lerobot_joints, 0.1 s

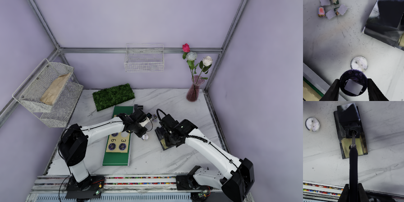R joints 40 68 61 -71 8 28, 183 -180 159, 23 2 -97, 18 -98 2, 13. L joints -47 104 75 -39 -1 0, 286 -4 90, 26 -28 -92, -73 -68 0, 43. Camera -126 -59 897, 63 -1 -77, -1 -100 0
{"right_j1.pos": 39.5, "right_j2.pos": 67.7, "right_j3.pos": 60.7, "right_j4.pos": -71.3, "right_j5.pos": 8.1, "right_j6.pos": 28.4, "right_grip.pos": 14, "left_j1.pos": -47.2, "left_j2.pos": 103.5, "left_j3.pos": 75.1, "left_j4.pos": -38.7, "left_j5.pos": -0.5, "left_j6.pos": -0.3, "left_grip.pos": 45}

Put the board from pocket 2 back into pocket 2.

{"right_j1.pos": 38.6, "right_j2.pos": 68.6, "right_j3.pos": 60.0, "right_j4.pos": -68.5, "right_j5.pos": 7.7, "right_j6.pos": 27.1, "right_grip.pos": 0, "left_j1.pos": -43.7, "left_j2.pos": 96.2, "left_j3.pos": 71.6, "left_j4.pos": -43.2, "left_j5.pos": -0.8, "left_j6.pos": -0.9, "left_grip.pos": 39}
